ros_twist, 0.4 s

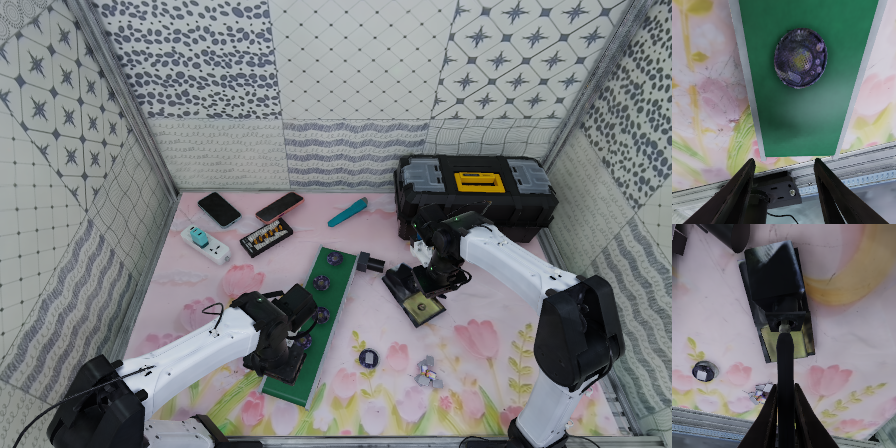R 321 -165 112, 5 1 -100, 31 -95 0, 14. L 155 176 85, 0 1 -100, -35 -94 -1, 58. Camera -111 59 887, 64 0 -77, 0 -100 0

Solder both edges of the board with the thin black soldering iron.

right_twist: {linear: {x: 0.012, y: 0.003, z: -0.017}, angular: {x: 0.00, y: 0.00, z: 0.00}}
right_gripper: {position: 0.000}
left_twist: {linear: {x: 0.000, y: 0.000, z: 0.000}, angular: {x: 0.00, y: 0.00, z: 0.00}}
left_gripper: {position: 0.057}
